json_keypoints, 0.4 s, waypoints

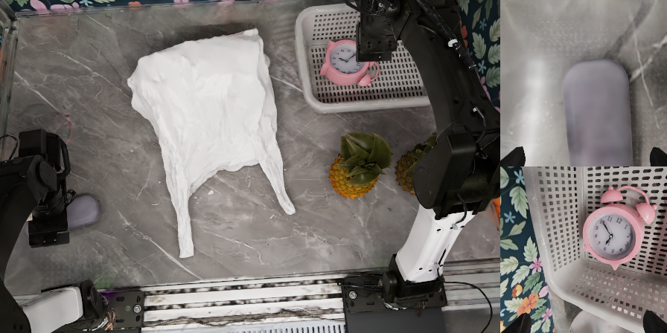R 496 -271 209, 48 0 -88, -88 0 -48, 85. L 187 388 68, -8 35 -93, 99 16 -2, 95. Camera -1 -17 894, 31 -1 -95, -6 -100 -1
{"right": {"points": [438.5, -271.2, 314.7, 541.8, -270.6, 234.1, 449.3, -271.2, 184.1]}, "left": {"points": [196.8, 346.2, 180.2, 243.9, 397.4, 66.9, 130.8, 379.4, 69.7]}}

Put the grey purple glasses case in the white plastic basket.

{"right": {"points": [439.3, -271.6, 314.2, 542.2, -270.4, 233.2, 449.5, -271.4, 183.6]}, "left": {"points": [212.0, 349.8, 170.3, 256.3, 403.8, 57.1, 144.1, 378.8, 59.7]}}
